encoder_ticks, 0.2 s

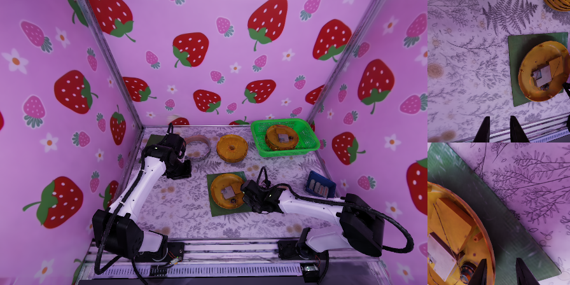R joints 54 81 40 -28 13 88, 209 -97 42, 40 16 -90, -54 -75 -37, 30. L joints -16 80 76 -70 12 -19, 267 192 187, 19 -28 -94, -1 -96 29, 20. Camera -118 77 874, 64 -1 -77, -1 -100 0
2657,2965,2502,1734,2192,3053,30,1871,2961,2911,1249,2189,1833,20

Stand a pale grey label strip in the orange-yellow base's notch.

2617,2896,2528,1634,2184,3003,40,1871,2961,2911,1249,2189,1833,20
